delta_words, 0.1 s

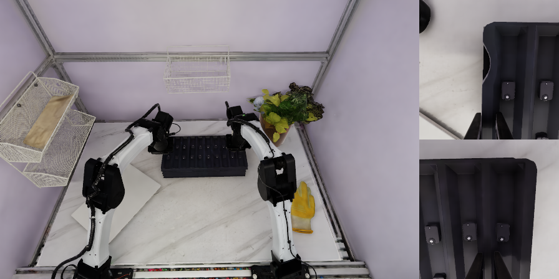R 122 810 606, 0 97 24, 100 -1 3, 12. L -199 811 596, -2 95 31, 100 1 3, 11. Camera 905, 0 77 63, 100 0 0

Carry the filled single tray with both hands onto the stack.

R left 3 up 3 away 9 tipaway 2 ccw 1 close 12 L up 4 away 8 tipaway 2 tipright 1 close 11
